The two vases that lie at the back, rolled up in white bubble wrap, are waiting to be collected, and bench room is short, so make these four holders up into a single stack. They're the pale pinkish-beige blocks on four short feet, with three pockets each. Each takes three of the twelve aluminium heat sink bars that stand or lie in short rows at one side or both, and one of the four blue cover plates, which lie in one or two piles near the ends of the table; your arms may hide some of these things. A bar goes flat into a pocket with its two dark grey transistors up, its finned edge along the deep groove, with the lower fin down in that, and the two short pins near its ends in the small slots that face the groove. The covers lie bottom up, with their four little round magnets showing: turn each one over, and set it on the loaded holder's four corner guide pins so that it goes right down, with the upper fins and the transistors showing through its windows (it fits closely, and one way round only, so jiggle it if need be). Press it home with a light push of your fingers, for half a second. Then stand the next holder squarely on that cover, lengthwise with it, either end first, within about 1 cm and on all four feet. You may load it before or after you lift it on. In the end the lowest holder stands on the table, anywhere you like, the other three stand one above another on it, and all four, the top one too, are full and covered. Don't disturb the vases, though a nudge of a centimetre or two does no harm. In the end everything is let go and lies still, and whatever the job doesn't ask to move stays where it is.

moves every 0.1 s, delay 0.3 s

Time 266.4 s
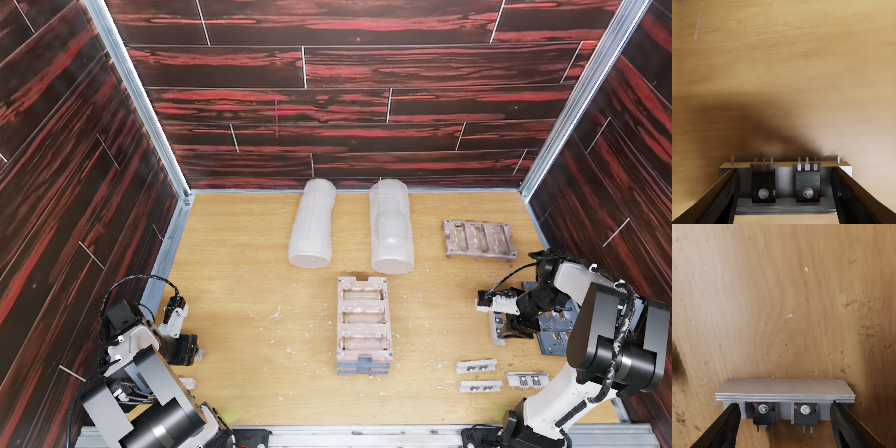C551 R604717345469595501517504598062 L407719330502594533600500494062

R503469493487539493500
R504479494484550490500
R503492492481557489500
R504498492481560488500
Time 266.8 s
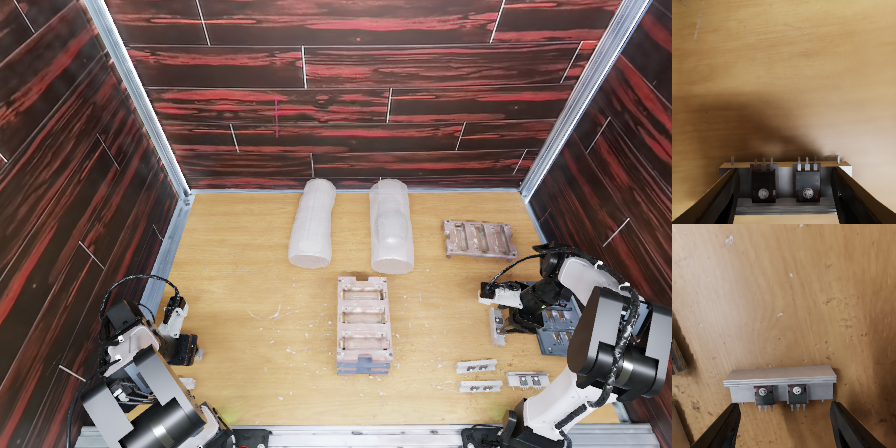C551 R605710346471596502528506596062 L407719330502594533600500494062

R507498495484561486500
R508498498486562485500
R508497499489562484500
R508498500491563483500
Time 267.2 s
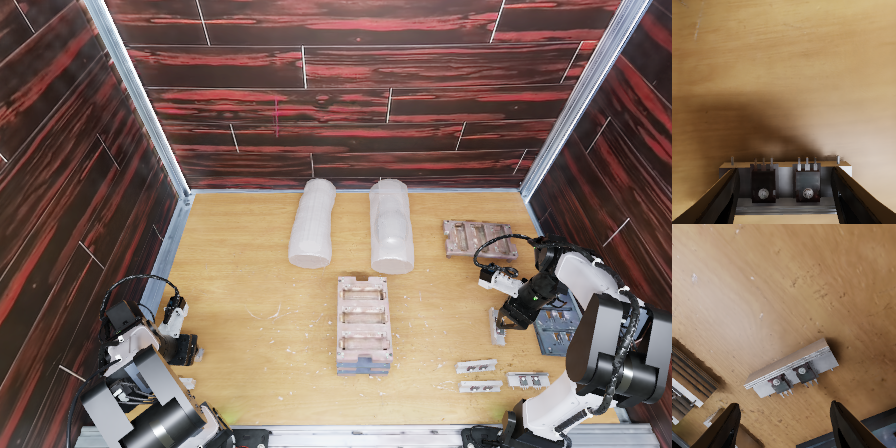C551 R605707344480598498570516570062 L407719330502594533600500494062

R508499499493563483500
R509499500495563482500
R510498500498563482500
R510498501500563481500
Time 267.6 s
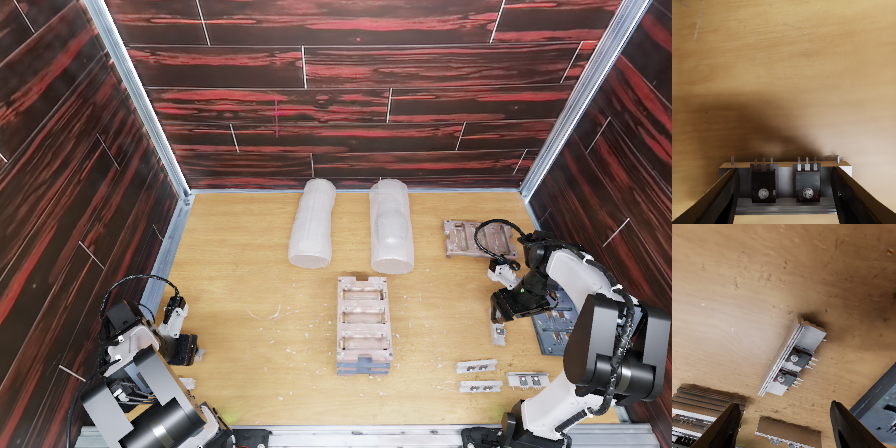C551 R605707344491599494598510519062 L407719330502594533600500494062

R510498502503563481500
R509498502505563480500
R510499502508563480500
R510499502510563480500
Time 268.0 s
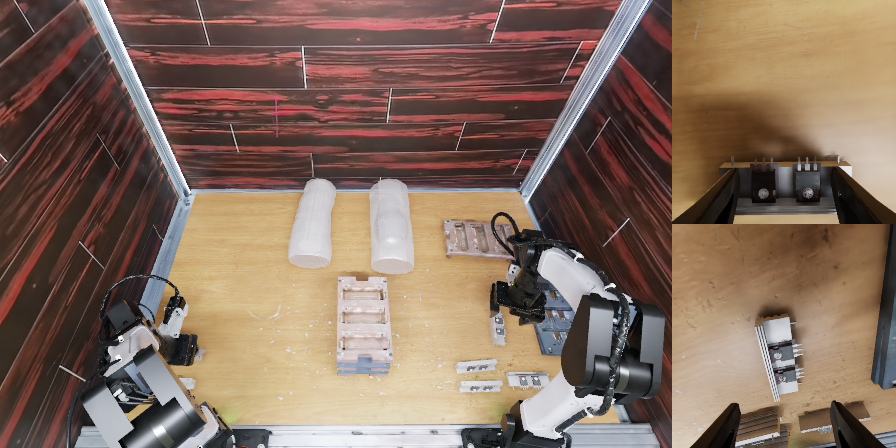C551 R605707343501600492593496463062 L407719330502594533600500494062

R511499502513562480500
R512499501515562480500
R511500502516559480500
R511500504518557480500
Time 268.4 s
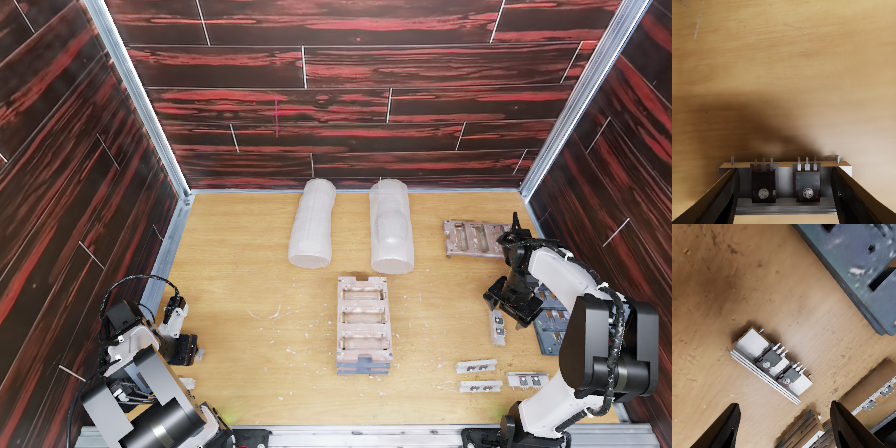C551 R605707344512599492557486419062 L407719330502594533600500494062

R509506504516546483500
R509512502513536485500
R509514499507522489500
R509514498503511491500
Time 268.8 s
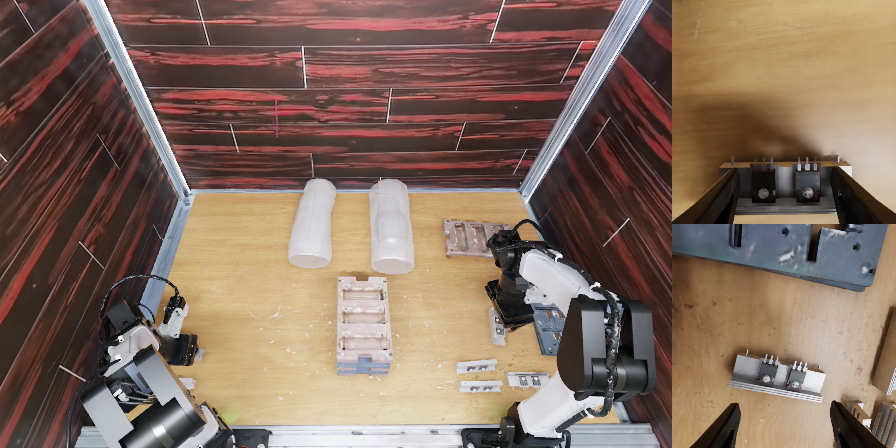C551 R605708344522597493506491401062 L407719330502594533600500494062

R509511499501505492500
R509508499500503493500
R508505499500502493500
R508503499500501493500
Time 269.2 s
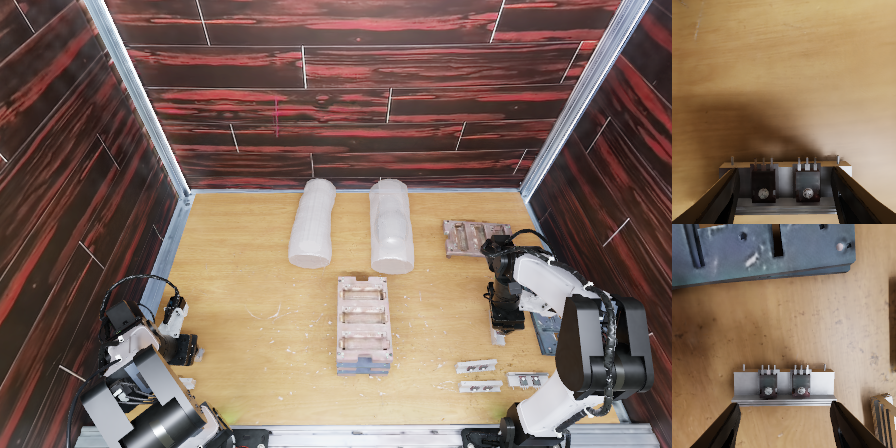C551 R605711344526596493484498401062 L407719330502594533600500494062

R508503499500501493500
R508503499500501494500
R507503498500501495500
R506502499500501496500
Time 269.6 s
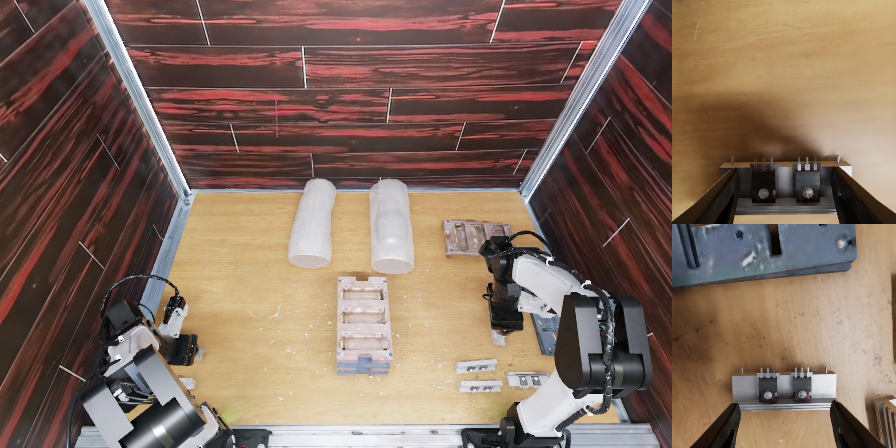C551 R605712344527596493483498401062 L407719330502594533600500494062

R504500499
R502500500
hold
hold
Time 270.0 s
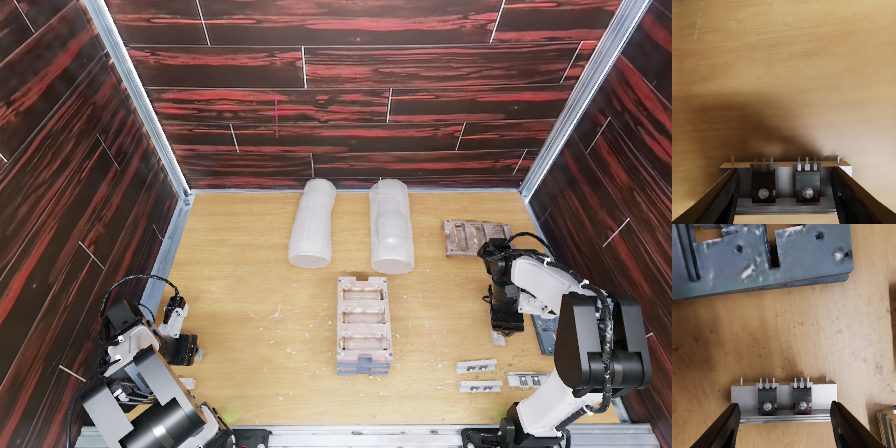C551 R607713343531595493482499402062 L407719330502594533600500494062

hold
R497504500
R495508500
R495508501
R497509501
R499508502
